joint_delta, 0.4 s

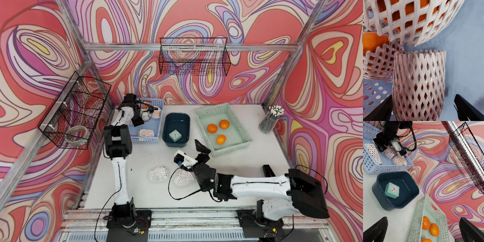R joints 72 83 43 28 54 -41, 244 19 229, 95 30 -12, 28 -58 77, 91. L joints 3 139 120 -42 0 75, 585 349 49, 47 3 -88, -82 -34 -46, 82. Camera -130 63 885, 63 0 -77, -1 -100 0

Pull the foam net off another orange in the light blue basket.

R501500500501501500501 L500528525520499507501
